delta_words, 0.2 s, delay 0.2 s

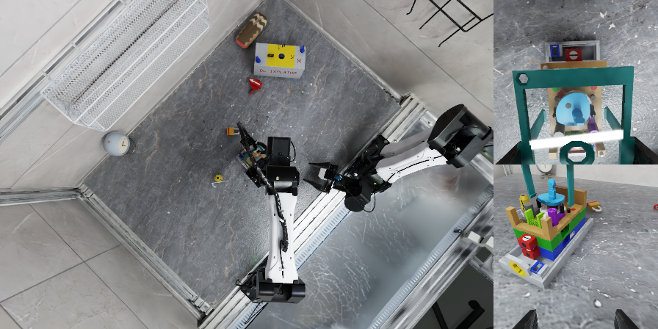R 229 856 34, -89 32 33, 35 0 94, 60. L 49 770 57, -18 97 19, 75 0 66, 79. Camera 928, 0 100 7, 100 0 0

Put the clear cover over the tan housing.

R tipaway 0 close 1 L down 12 away 1 tipaway 0 close 41
